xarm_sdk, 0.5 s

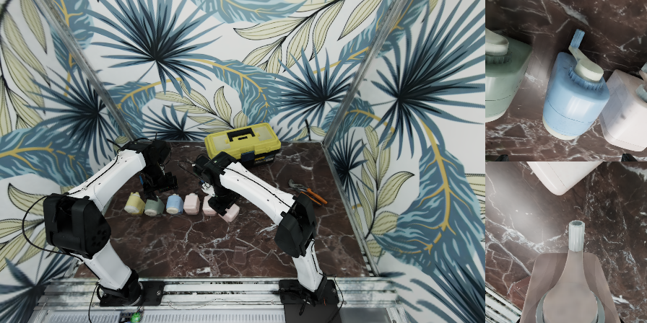R 247 -16 164, -4 -5 -100, 79 -61 0, 53. L 314 232 137, -10 -4 -99, 39 -92 0, 74. Camera -42 -63 801, 62 -2 -78, -1 -100 1
right.set_servo_cartesian([246.6, -16.3, 163.8, 180.0, 3.3, 52.4])
right.set_gripper_position(487)
left.set_servo_cartesian([313.8, 231.7, 136.9, -179.9, 6.1, 22.8])
left.set_gripper_position(678)

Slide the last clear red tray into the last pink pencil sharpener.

right.set_servo_cartesian([293.1, -43.0, 154.6, 180.4, 3.7, 29.4])
right.set_gripper_position(114)
left.set_servo_cartesian([313.6, 231.7, 136.8, -179.9, 6.0, 22.8])
left.set_gripper_position(683)
